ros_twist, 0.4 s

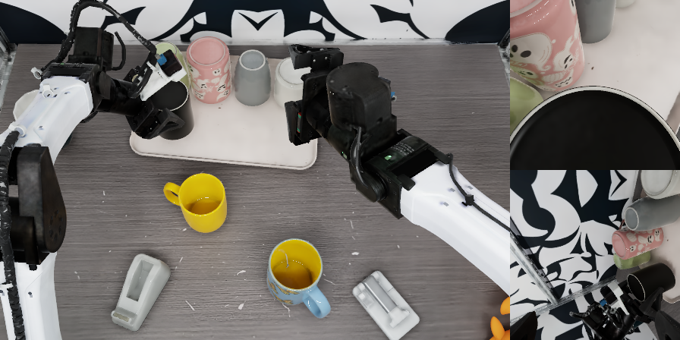R 447 -48 274, 84 39 -37, -41 0 -91, 93. L 528 176 80, 30 -61 -73, -89 -45 0, 81. Camera 1 19 860, 45 -1 -89, -1 -100 0

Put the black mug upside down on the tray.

right_twist: {linear: {x: 0.001, y: -0.001, z: -0.001}, angular: {x: 0.00, y: 0.00, z: 0.00}}
right_gripper: {position: 0.094}
left_twist: {linear: {x: -0.001, y: 0.000, z: -0.012}, angular: {x: 0.00, y: 0.00, z: 0.00}}
left_gripper: {position: 0.068}
